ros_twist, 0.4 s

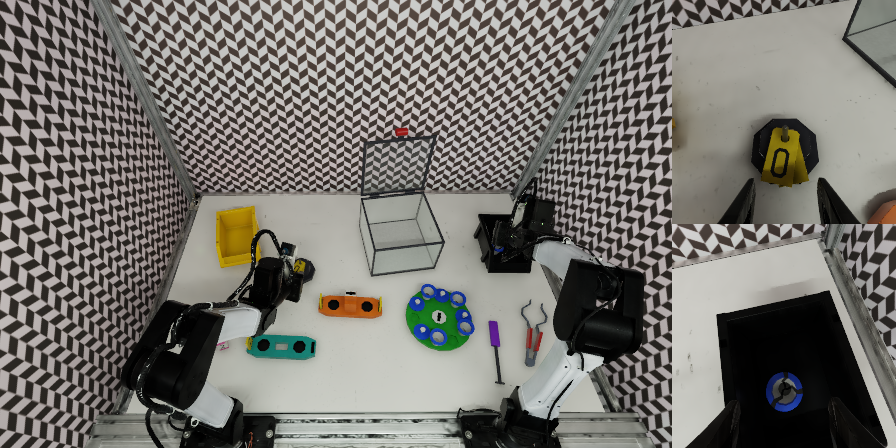R 476 -420 109, 68 -16 -72, -23 -97 0, 59. L 373 187 73, 78 -24 -57, -30 -96 0, 44. Camera -117 62 886, 63 1 -77, 0 -100 -1

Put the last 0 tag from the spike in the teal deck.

right_twist: {linear: {x: 0.000, y: 0.000, z: 0.000}, angular: {x: 0.00, y: 0.00, z: 0.00}}
right_gripper: {position: 0.060}
left_twist: {linear: {x: 0.000, y: -0.001, z: 0.000}, angular: {x: -0.01, y: 0.01, z: 0.00}}
left_gripper: {position: 0.044}
